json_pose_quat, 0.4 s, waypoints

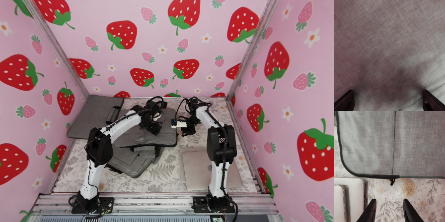R 376 -175 86, -5 41 -91, 100 2 -4, 41. L 404 22 82, 20 -12 -97, -55 -83 -1, 89. Camera -92 -88 879, 63 1 -78, 0 -100 -2
{"right": {"position": [0.376, -0.175, 0.086], "rotation": [0.164, -0.689, -0.693, -0.132], "gripper": 0.041}, "left": {"position": [0.404, 0.022, 0.082], "rotation": [0.031, 0.951, -0.288, 0.113], "gripper": 0.089}}

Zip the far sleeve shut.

{"right": {"position": [0.381, -0.172, 0.095], "rotation": [0.153, -0.684, -0.698, -0.147], "gripper": 0.042}, "left": {"position": [0.398, 0.025, 0.071], "rotation": [0.028, 0.948, -0.302, 0.096], "gripper": 0.090}}
